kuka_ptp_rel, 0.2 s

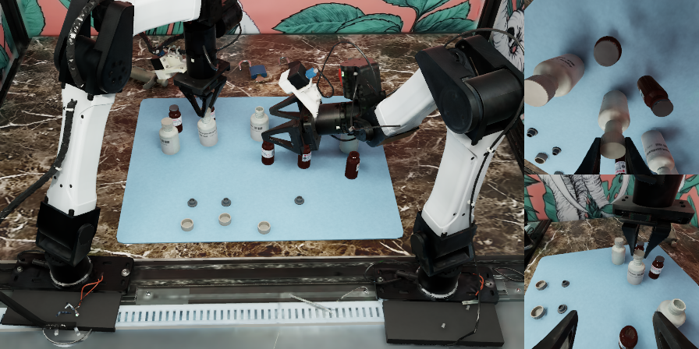R joints 25 91 31 34 -51 -20, 268 -26 124, 16 95 -27, 98 -17 -2, 69. L joints -28 119 102 -74 0 -90, 345 111 94, -2 1 -100, 87 -49 -3, 22. Camera -576 -33 862, 69 2 -72, 3 -100 0

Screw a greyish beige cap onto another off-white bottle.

R: GRIP(69.6)
L: PTP_REL {A1 -0.16, A2 0.49, A3 -0.17, A4 -0.02, A5 -0.11, A6 -0.16}
L: GRIP(0.0)
